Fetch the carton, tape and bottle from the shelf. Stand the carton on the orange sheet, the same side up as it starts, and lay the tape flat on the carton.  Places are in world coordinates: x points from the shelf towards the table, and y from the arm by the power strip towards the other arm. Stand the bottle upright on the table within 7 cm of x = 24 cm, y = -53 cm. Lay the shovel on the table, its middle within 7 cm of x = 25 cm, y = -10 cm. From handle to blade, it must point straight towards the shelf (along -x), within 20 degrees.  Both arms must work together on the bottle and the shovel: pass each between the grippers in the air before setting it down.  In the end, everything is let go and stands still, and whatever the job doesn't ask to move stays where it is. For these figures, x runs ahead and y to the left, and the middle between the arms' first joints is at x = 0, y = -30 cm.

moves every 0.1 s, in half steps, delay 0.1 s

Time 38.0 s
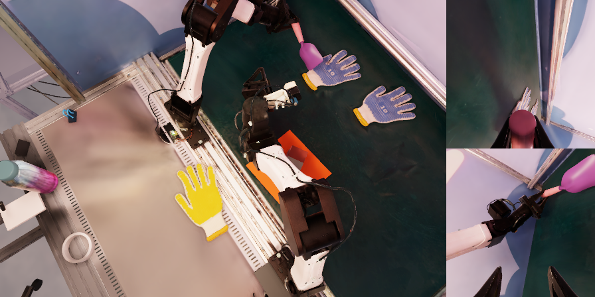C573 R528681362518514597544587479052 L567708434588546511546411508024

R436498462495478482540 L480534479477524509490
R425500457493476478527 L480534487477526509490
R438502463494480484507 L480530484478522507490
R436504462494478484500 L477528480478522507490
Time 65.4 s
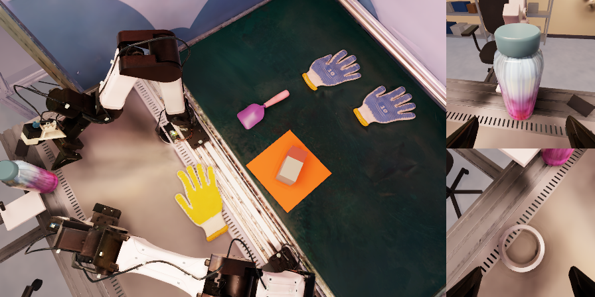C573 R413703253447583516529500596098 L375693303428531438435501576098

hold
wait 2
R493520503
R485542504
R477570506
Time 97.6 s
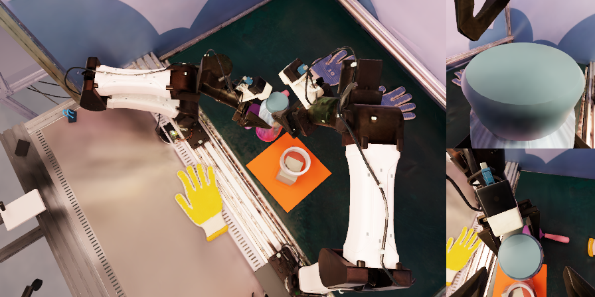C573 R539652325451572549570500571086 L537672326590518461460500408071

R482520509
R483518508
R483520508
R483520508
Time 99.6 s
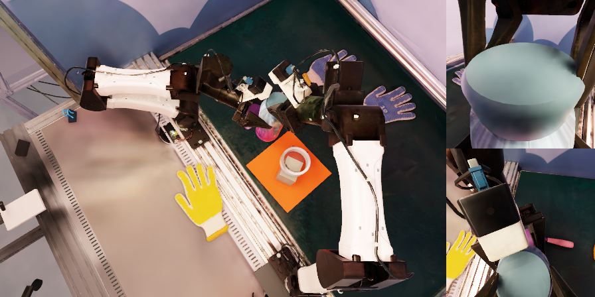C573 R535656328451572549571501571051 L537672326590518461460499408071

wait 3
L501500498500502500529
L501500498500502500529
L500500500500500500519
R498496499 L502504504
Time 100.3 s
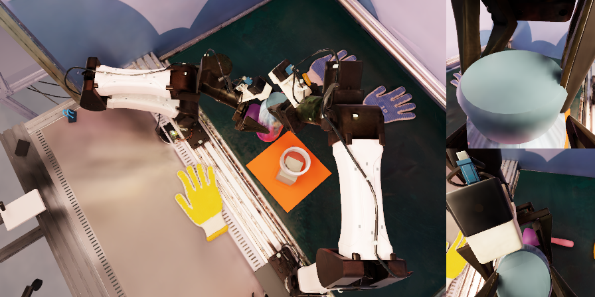C573 R535658328451573548571501571051 L537671326590517459459500409098

R498492499 L502506504
R498492499 L502506504
R498492499 L502506504
R498492499 L502506504
R498492499 L490504508
R498492499 L481502511
R521492505502506501490 L462498517
R543490508504514501490 L449500519
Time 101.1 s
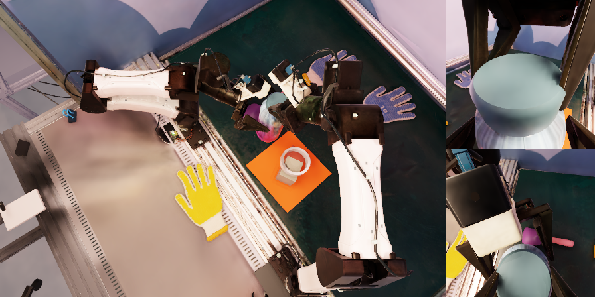C573 R535658328451573548571501570051 L536670327591516462461501408098

R568490510504522501490 L446502512499504509500
R590488513504528501490 L449502504499508509500
R593486510504530501490 L452504496497512508500
R593482502507530500490 L460506492497512508500
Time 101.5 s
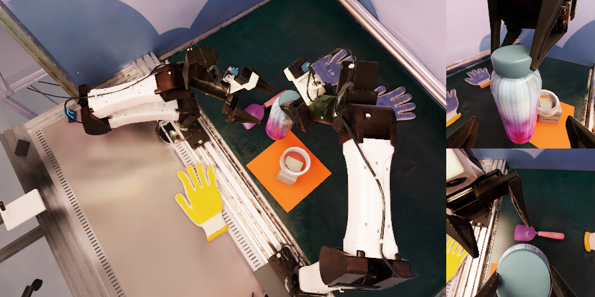C573 R547658331457572554579502561051 L529669333593515466465502406098

R590484496506530499490 L464506485497514508500
R594484489507532497490 L468502483497514508500
R573480492507524497490 L474500485497512505500
R571482481507524497490 L478500485498510503500
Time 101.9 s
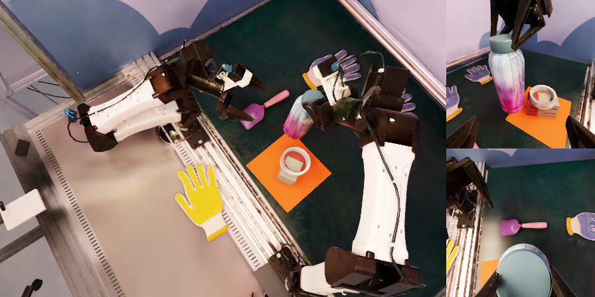C573 R561659331465572560587502549051 L525669334592516465464501407098

R573484470505526496490 L480500484498510503500
R584488458505530496490 L482500488498508503500
R568484464506526494490 L483498489498506503500
R561486457506526494490 L486498488498506503500
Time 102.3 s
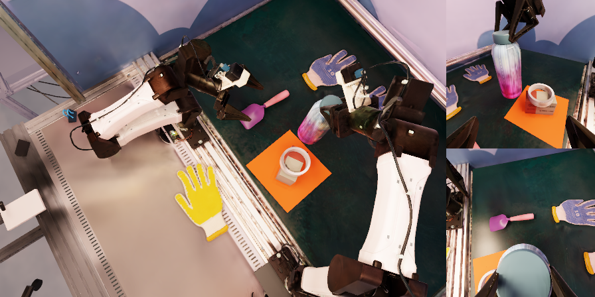C573 R571659327471572563592503539051 L524669334591517463463500407098

R556492449503526495490 L487498487498506503500
R561498435502528497490 L490498490
R555494448503524495490 L491498492
R550496444503524495490 L493500493
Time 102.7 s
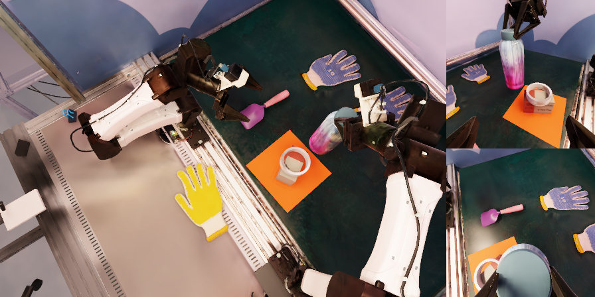C573 R579660318479572566596503527051 L523669333591517462461500408098

R544498438503524495490 L494500494
R546504425501526496490 L498502496
R541500439501522496490
R536500440502522494490
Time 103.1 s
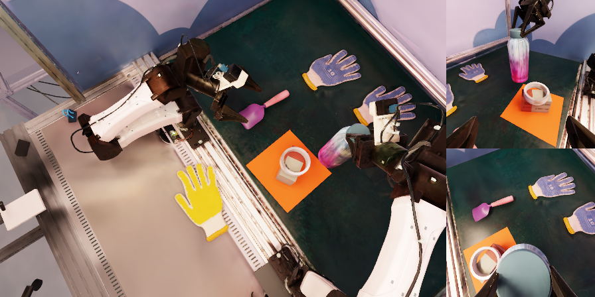C573 R586662307488572568599503514051 L522669332590518461460499408098

R532510432501524496490
R534516417499528497490
R530508434501522496490
R528508437502522494490
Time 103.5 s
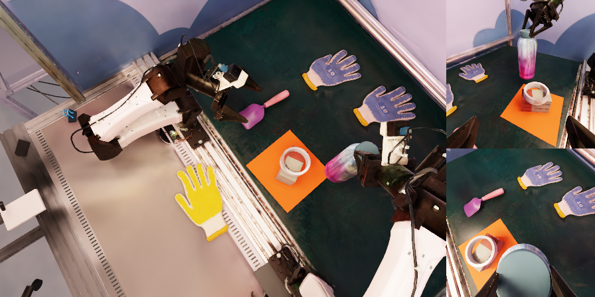C573 R590664296496572569600503503051 L522669332590518461460499408098

R525516430501522496490
R527524417499526497490
R520512439499520497490
R513514441501518496490
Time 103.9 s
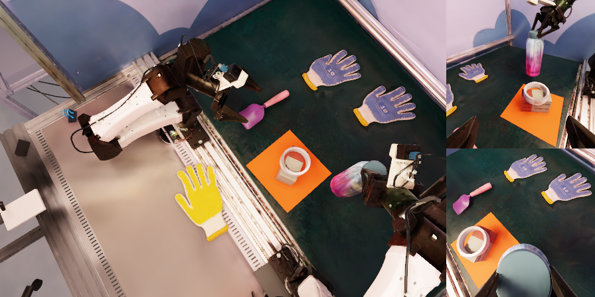C573 R594667285506572570599502490051 L522669332590518461460499408098

R512524433499518497490
R510530435498518499490
R509526441498516499490
R503528446498514499490
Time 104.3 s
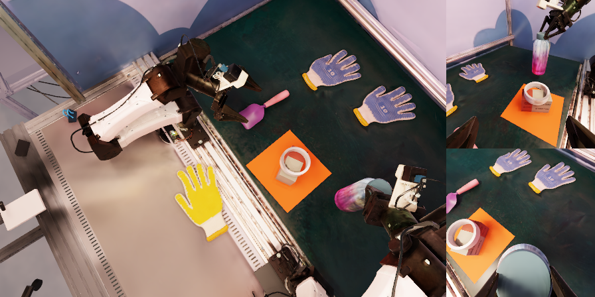C573 R596670276513571569598501480051 L523669332590518461460499408098

R500536454498510499490
R497540464498508499490
R497538483
R501538496
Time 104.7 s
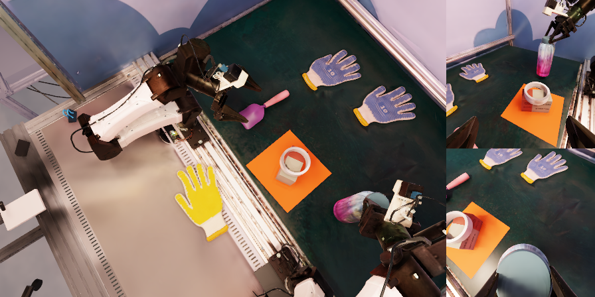C573 R596676269518572567596501473051 L523669332590518461461499408098

R504530501
R506524502
R506510502503498495490
R504508501
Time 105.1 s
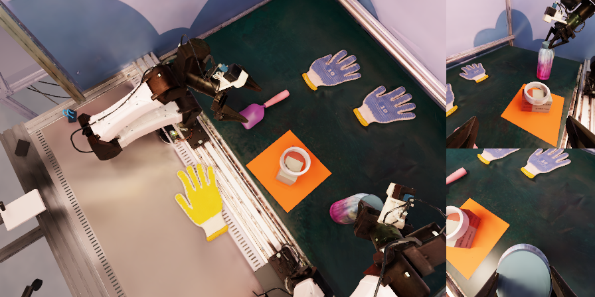C573 R596680269518572567596501473051 L523669332590518461461499408098

R503508499
R501508498
R501508498
R501508498
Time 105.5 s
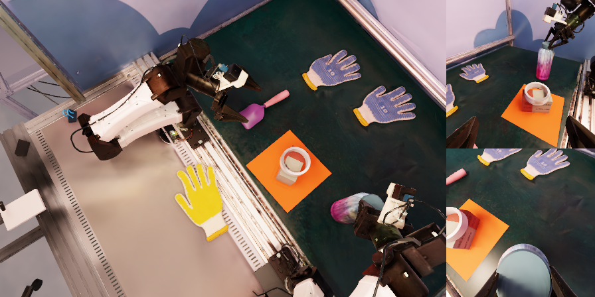C573 R596680269518571568596501473051 L523669332590518461461499408098

R501508498500498500540
R499508497499500502540
R499508497497500501532
R497506498
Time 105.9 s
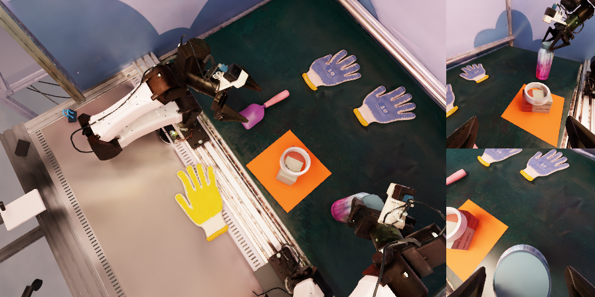C573 R596681270519571568596500474090 L523669332590518461461499408098

R498506496
R498506496
R498504496
R495492487
R492482476
R488464461
R485444458
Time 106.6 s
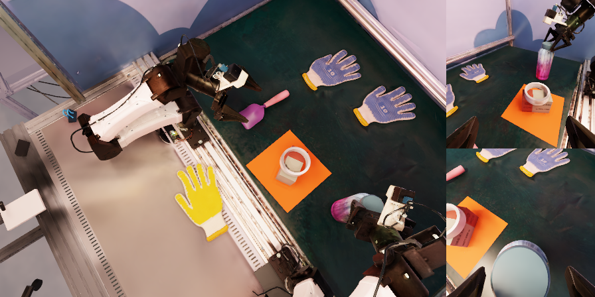C573 R596681267518573566596501473090 L523669332590518461461499408098

R481440463
R475450469503494502500
R472464474502492504500
R474470478501494506500
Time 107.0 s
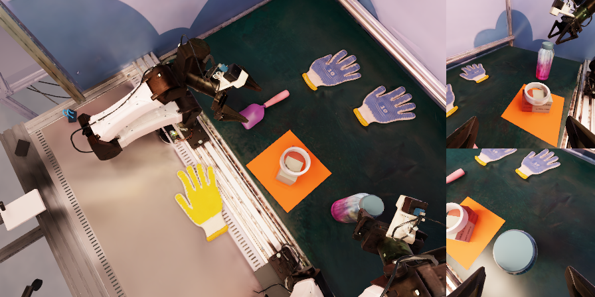C573 R596674261521572566596499471090 L523669332590518461461499408098

R475472483502494504500
R477472487502494504500
R481478492503494502500
R484478492
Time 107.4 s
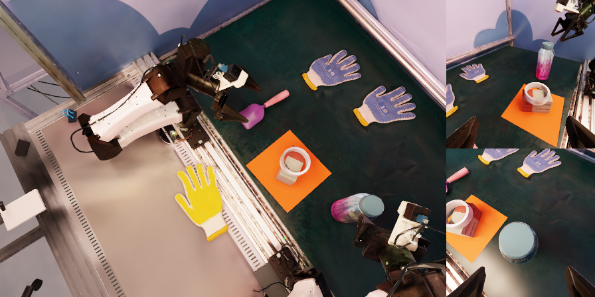C573 R595671258520572566596499472090 L523669332590518461461499408098

R484478492
R485474490
R486474493
R486480495
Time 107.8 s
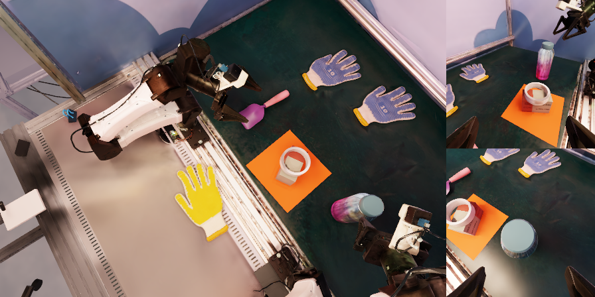C573 R594669256520572567596499473090 L523669332590518461461499408098

R486484500
R487486501
R489486502
R491486503
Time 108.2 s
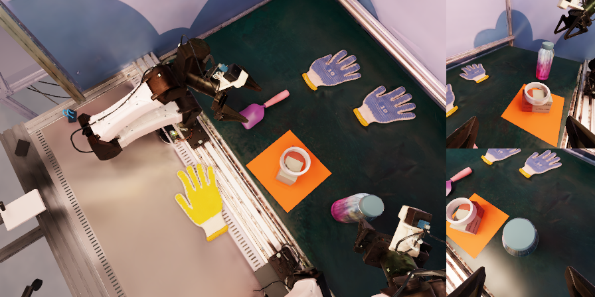C573 R594669256519572567596499473090 L523669332590518461461499408098

R493488503
R494492501
R497496501
hold
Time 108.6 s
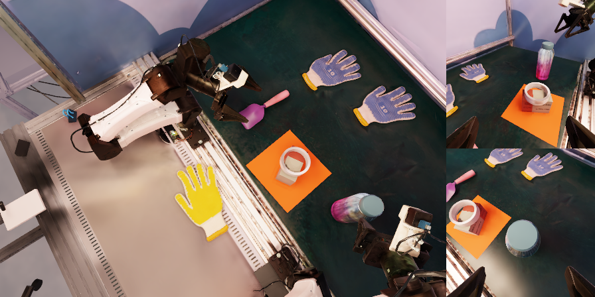C573 R593667256518571568597500474090 L523669332590518461461499408098

hold
hold
hold
hold
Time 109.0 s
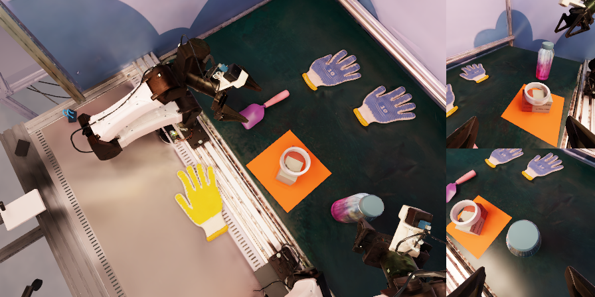C573 R592667256518571568597500474090 L523669332590518461461499408098

hold
hold
hold
hold
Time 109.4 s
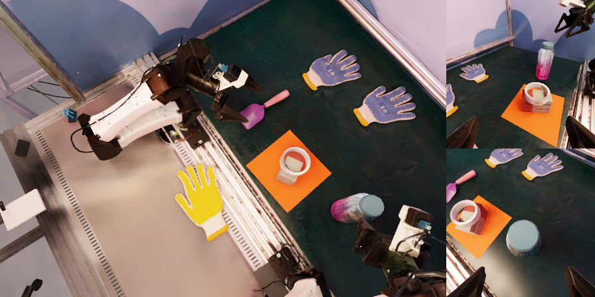C573 R592667256518571568597500474090 L523669332590518461461499408098

hold
hold
hold
hold
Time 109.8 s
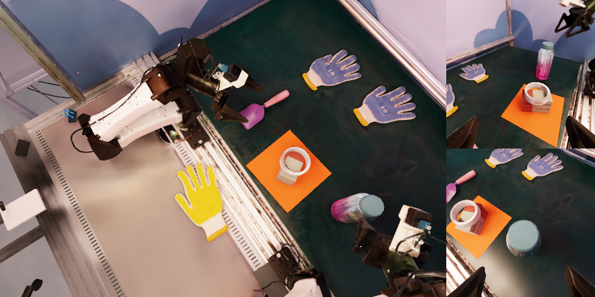C573 R592667256518571568597500474090 L523669332590518461461499408098

done
